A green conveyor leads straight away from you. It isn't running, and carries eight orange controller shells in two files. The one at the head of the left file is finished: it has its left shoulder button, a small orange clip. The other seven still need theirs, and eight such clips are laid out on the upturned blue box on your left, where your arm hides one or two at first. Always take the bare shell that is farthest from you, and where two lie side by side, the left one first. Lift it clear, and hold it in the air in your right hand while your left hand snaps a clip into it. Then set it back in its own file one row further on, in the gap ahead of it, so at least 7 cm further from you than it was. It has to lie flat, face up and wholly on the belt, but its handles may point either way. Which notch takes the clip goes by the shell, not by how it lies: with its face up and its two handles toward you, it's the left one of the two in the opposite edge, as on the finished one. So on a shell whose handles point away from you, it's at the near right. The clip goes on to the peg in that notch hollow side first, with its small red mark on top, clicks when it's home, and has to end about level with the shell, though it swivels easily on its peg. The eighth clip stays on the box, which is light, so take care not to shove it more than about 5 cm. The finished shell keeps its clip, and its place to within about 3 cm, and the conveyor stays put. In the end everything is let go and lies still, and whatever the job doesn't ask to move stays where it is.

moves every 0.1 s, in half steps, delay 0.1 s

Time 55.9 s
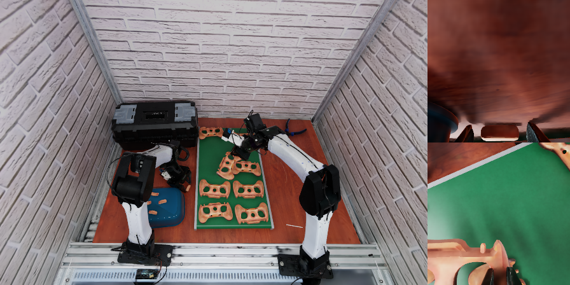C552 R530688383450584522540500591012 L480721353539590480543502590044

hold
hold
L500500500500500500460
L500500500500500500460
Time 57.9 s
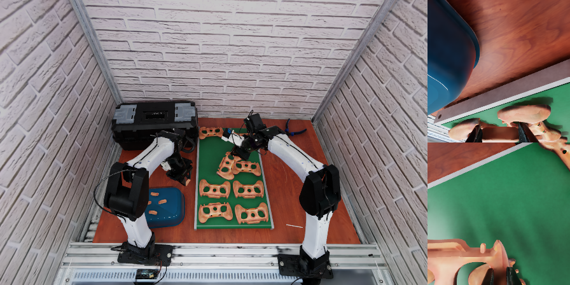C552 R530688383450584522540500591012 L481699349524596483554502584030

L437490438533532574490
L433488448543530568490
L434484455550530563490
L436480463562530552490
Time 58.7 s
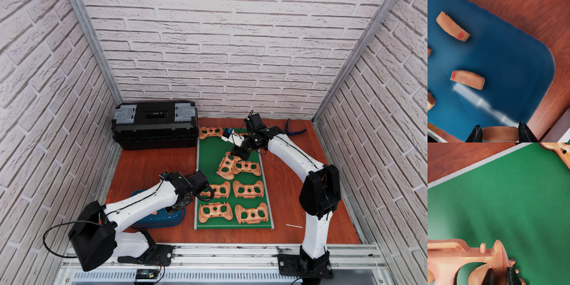C552 R530688383450584522540500591012 L468700324471591531584509554030

L464484497571520522490
L473494507559512515490
L477502512546506509490
L485504517534498502490
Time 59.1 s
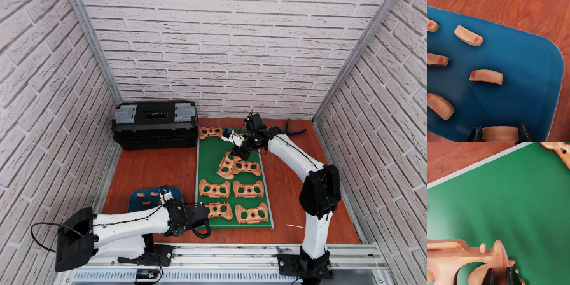C552 R530688383450584522540500591012 L463703320467577555590507543030

L495506520525496497490
L501504517519496495490
L502506513512498496490
L503506507508498495490
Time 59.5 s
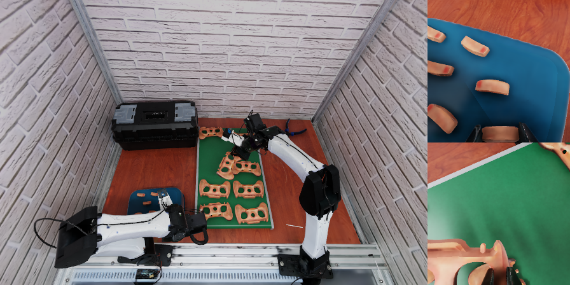C552 R530688383450584522540500591012 L462703322466570562590504544030

L504506505504498493490
L503506502503498495490
L503506502501498494490
L503506502501498494490
L503506502501498494490
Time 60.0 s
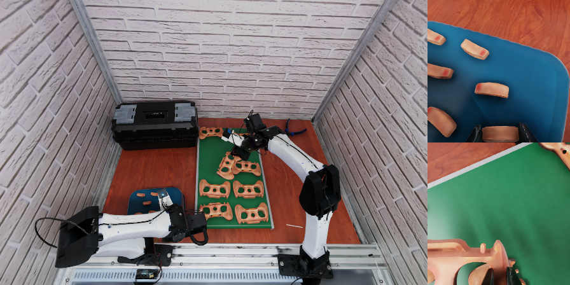C552 R530688383450584522540500591012 L462703323466570563589504544030

L504506500
L504506500
L504504500501500494516
L504502500501500494516
L504502500501500494514
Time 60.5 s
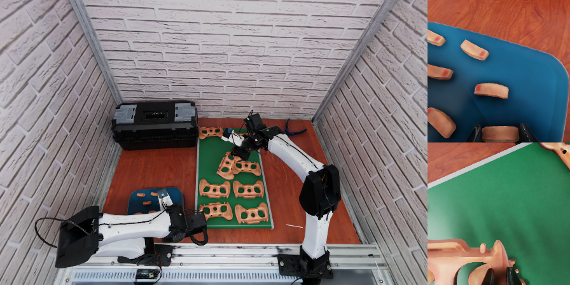C552 R530688383450584522540500591012 L462704322466570563589503545044

L502496501
L501488503
L498482503
L498474503497498501500
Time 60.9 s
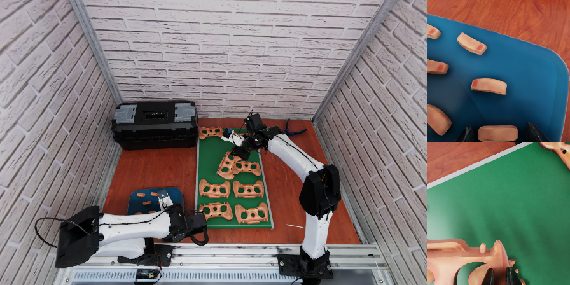C552 R530688383450584522540500591012 L463705322467571562589502545044

L498466503490498501500
L498462503473496502500
L493462500460496504500
L490470497442498507500
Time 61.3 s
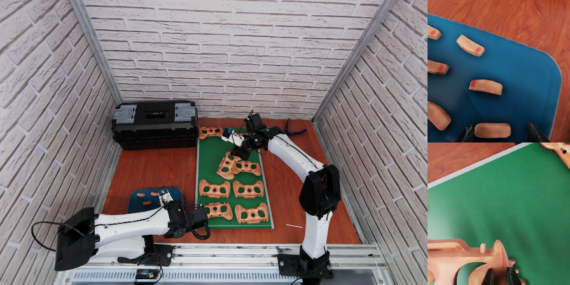C552 R530688383450584522540500591012 L464702323467576556588502548044

L489480491429500509500
L491488488420502508500
L494490482416504503500
L495490481421508492500
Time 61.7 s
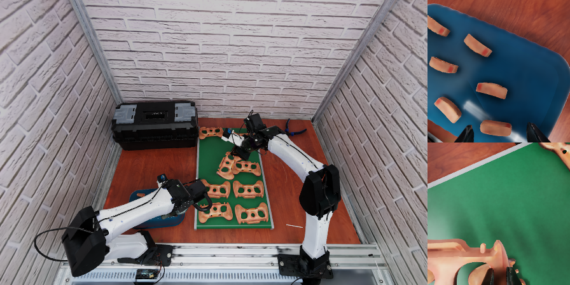C552 R530688383450584522540500591012 L463699324464589527583518552044

L496490479425508480500
L497490477435508465500
L502488478440506452500
L505488480446506442500
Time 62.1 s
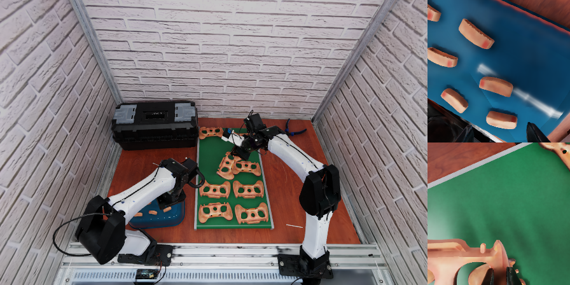C552 R530688383450584522540500591012 L462698324474596494584525548044

L510488483450506437500
L517488484456506438500
L518486485463508442500
L517484487472508453500
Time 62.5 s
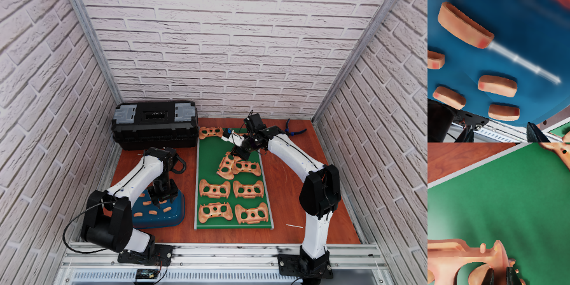C552 R530688383450584522540500591012 L461699323505595469587511548044

L516482489480508464500
L512482491487506476500
L508482491492506486500
L504484493494504491500
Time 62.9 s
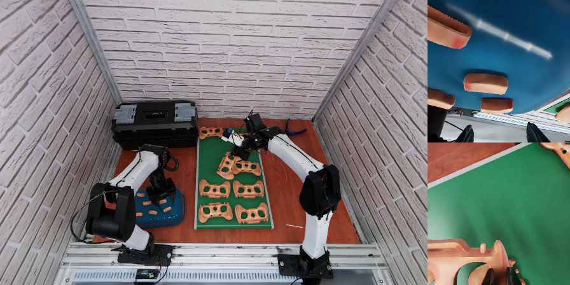C552 R530688383450584522540500591012 L463698323517591462589502545044

L501484494496502495500
L500486496
L499488495
L499492495
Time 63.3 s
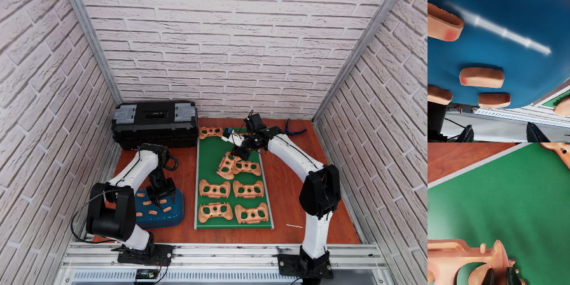C552 R530688383450584522540500591012 L464697322519590461590501544044

L498496496
hold
hold
hold
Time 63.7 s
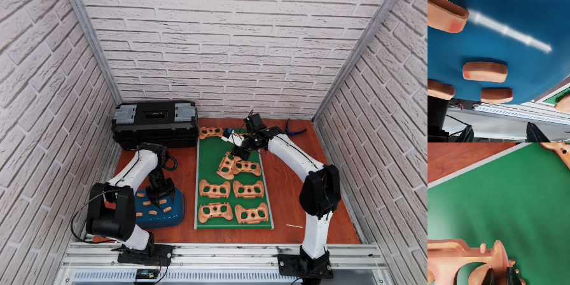C552 R530688383450584522540500591012 L463696322519589460590501544044

hold
L500504500
L499508497500502500500
L499518497
L499528495
L499538495502504501500
L499542497
L501540503
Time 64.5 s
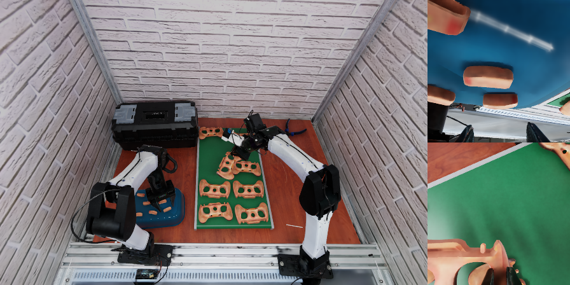C552 R530688383450584522540500591012 L463699320519589458590501544044

L501538505
L500532507
L499528506
L500522504
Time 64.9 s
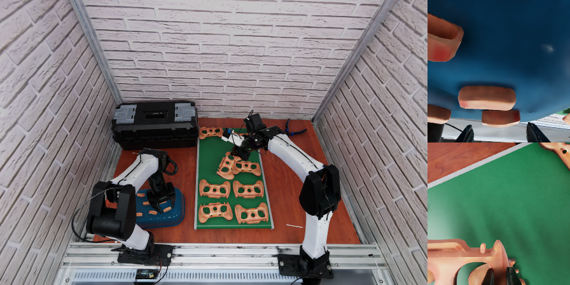C552 R530688383450584522540500591012 L463702320519589459590501544044

L499518502
L499516502
L500514500
L498514499
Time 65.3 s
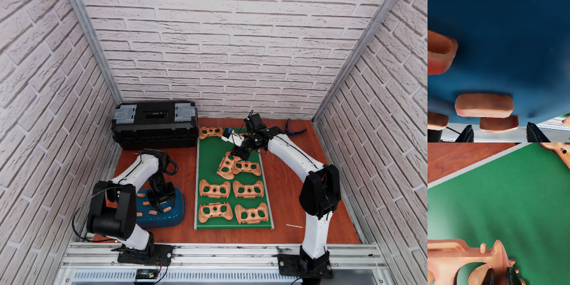C552 R530688383450584522540500591012 L463703321519590460590500544044

L498514499
L498512499
L499508502
hold
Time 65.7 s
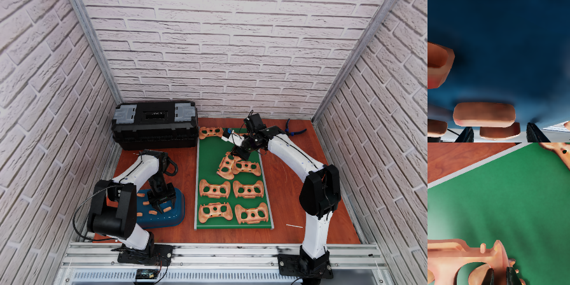C552 R530688383450584522540500591012 L463704320519589460590500544044

hold
hold
hold
hold
L499498497498500499460
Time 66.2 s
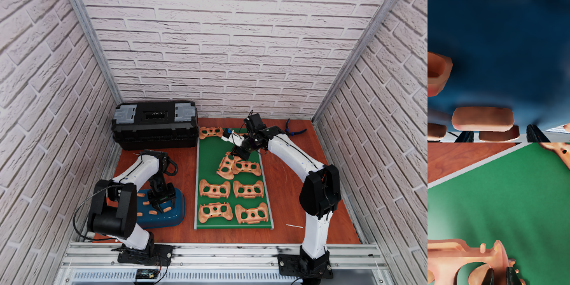C552 R530688383450584522540500591012 L463705321519590460590500544044

L499500497498500499460
L499500497498500499472
L501500498498500499472
L501500498497500501472
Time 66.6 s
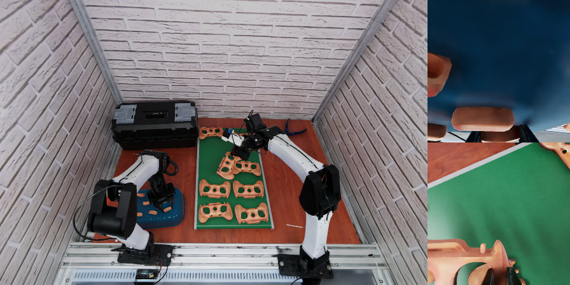C552 R530688383450584522540500591012 L463705321519590460590500543030

L499492497
L499484497
L498470499501500505490
L500456500506500509490
L501450503517502522490
L500448500524504533490
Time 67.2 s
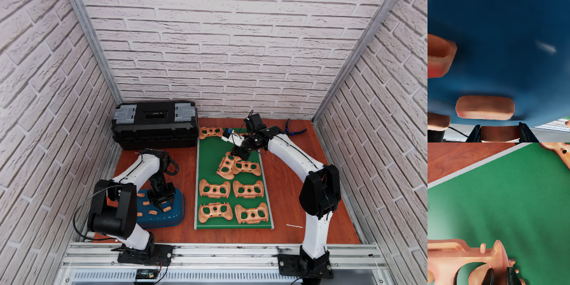C552 R530688383450584522540500591012 L463702321515591461591503541030

L498460499534504549490
L492472502541502560490
L487482506549498562490
L482486510555494564490
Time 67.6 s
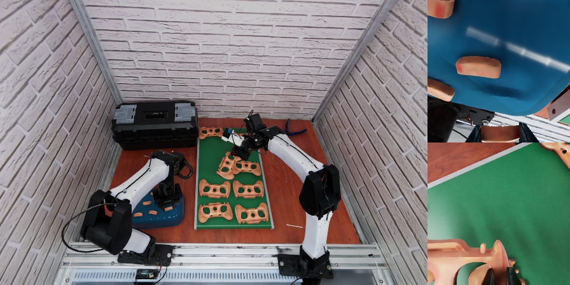C552 R530688383450584522540500591012 L465698319492596473593517533030

L480488514565490551490
L483488520574490540490
L487486525584492520490
L494484529592494507490
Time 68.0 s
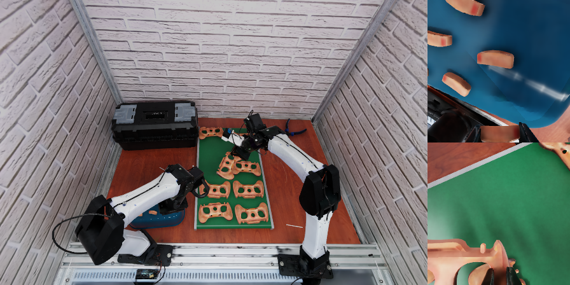C552 R530688383450584522540500591012 L464699317464593503588532535030

L497484531595494497490
L503482534596496493490
L505488534588494490490
L508492533580494488490
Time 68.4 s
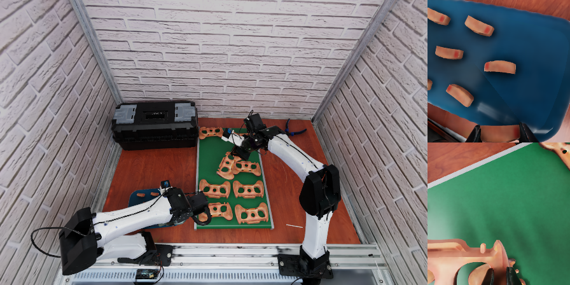C552 R530688383450584522540500591012 L463699317464585537590521539030

L507500530565492486490
L508508529552492485490
L510510525535492484490
L513512522525494485490
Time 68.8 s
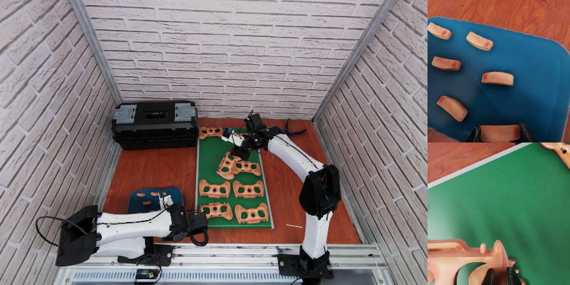C552 R530688383450584522540500591012 L462702319464573558590511542030

L515506518517496487490
L515500514514498488490
L513496513512498491490
L510494511511498493490
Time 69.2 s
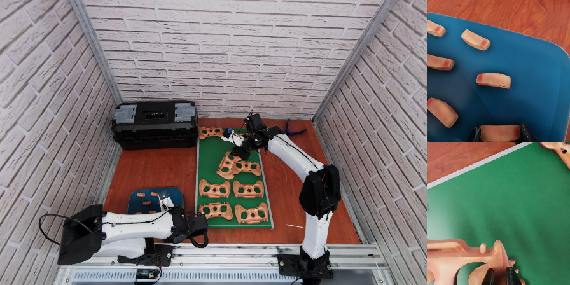C552 R530688383450584522540500591012 L462705321465571561589506544030

L508492510509498494490
L506492509509500494490
L508492507509500494490
L506492506508500495490
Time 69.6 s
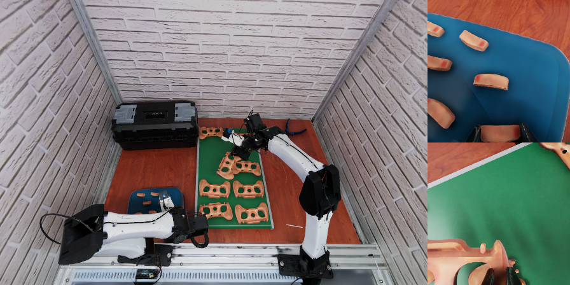C552 R530688383450584522540500591012 L463705321466570562589504545030

L504494505505500496490
L502496504
L501496503
hold
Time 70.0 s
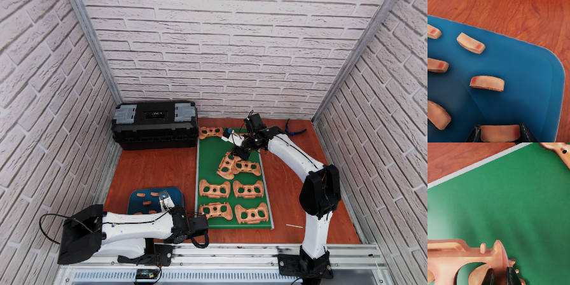C552 R530688383450584522540500591012 L464704322467570564589501545030

hold
hold
hold
L500500500500500500516
L500500500500500500516
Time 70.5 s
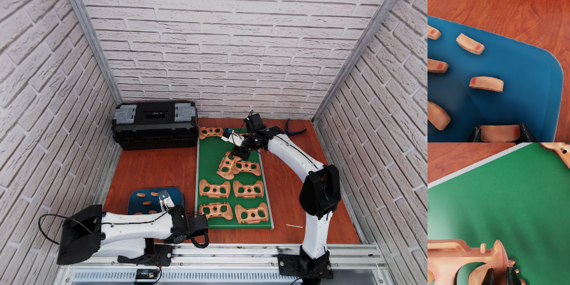C552 R530688383450584522540500591012 L464704322467570564589501545030

L500500500500500500514
hold
hold
hold
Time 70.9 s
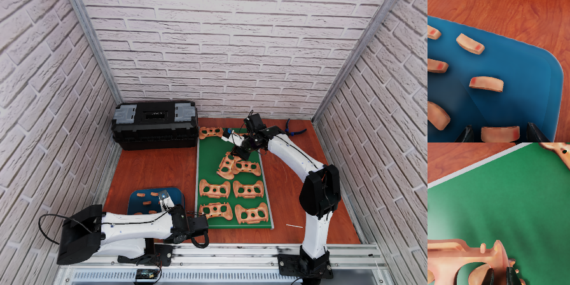C552 R530688383450584522540500591012 L464704322467570564589501545044

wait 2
L500496500
L500490500
L500482500494500499500
L499472497489498498500
L500468496474496496500
L498472492459496494500
L497486486442498488500
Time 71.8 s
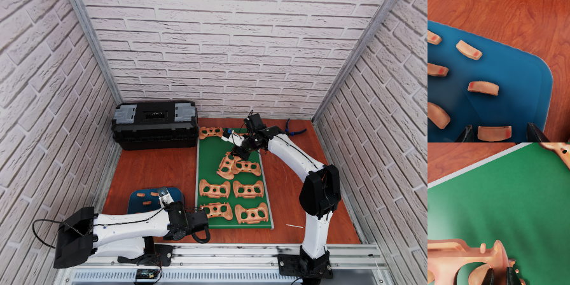C552 R530688383450584522540500591012 L464699323468574559588499548044

L498496480433504480500
L506508475433512476500
L514512473437518469500
L523512474450522470500
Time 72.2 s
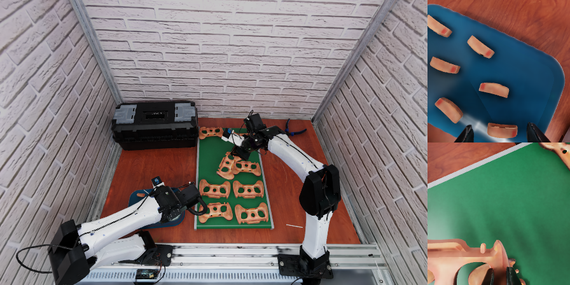C552 R530688383450584522540500591012 L462697323473589538585503553044

L525508478463522473500
L528502484477520479500
L525498490486514484500
L522496495493508489500
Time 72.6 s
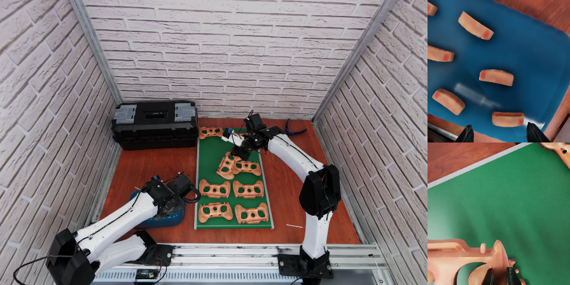C552 R530688383450584522540500591012 L463699320484596522589504546044

L518494497495504490500
L514494499496502491500
L512496500497502493500
L507498500
